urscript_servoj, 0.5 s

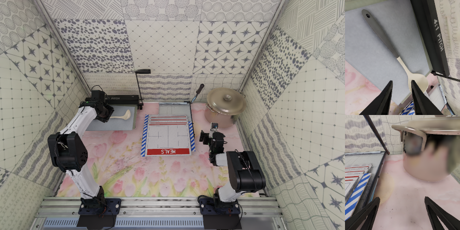R joints 1 90 24 44 3 3, 397 -303 85, 92 -3 -39, -4 -100 -2, 92. L joints 3 108 95 -45 -6 -60, 477 345 159, 50 10 -86, 79 -45 41, 39. Camera -121 -52 888, 64 -1 -77, 0 -100 1
servoj([0.0232, 1.5672, 0.4164, 0.7622, 0.0442, 0.0493]) # right
rq_move(0) # right
servoj([0.0471, 1.8837, 1.6505, -0.7927, -0.1001, -1.0485]) # left
rq_move(147) # left

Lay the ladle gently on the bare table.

servoj([0.1011, 2.1827, 2.1143, -1.1626, -0.0792, -1.4011]) # left
